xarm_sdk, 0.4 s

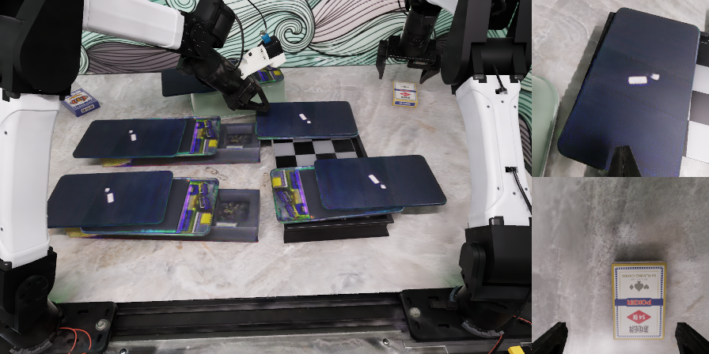R 563 -354 63, 30 -7 -95, -27 -96 -2, 90. L 419 -20 88, 18 -66 -73, -96 -28 2, 0. Camera -218 -13 508, 71 -1 -70, -3 -100 -2
right.set_servo_cartesian([562.9, -354.4, 62.9, -178.9, -17.7, -16.3])
right.set_gripper_position(843)
left.set_servo_cartesian([419.0, -19.8, 87.9, 178.6, -43.2, -72.7])
left.set_gripper_position(0)

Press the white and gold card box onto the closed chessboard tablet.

right.set_servo_cartesian([572.4, -372.3, 66.6, -180.0, -20.1, -14.3])
right.set_gripper_position(845)
left.set_servo_cartesian([418.9, -20.0, 88.1, 178.7, -43.3, -72.9])
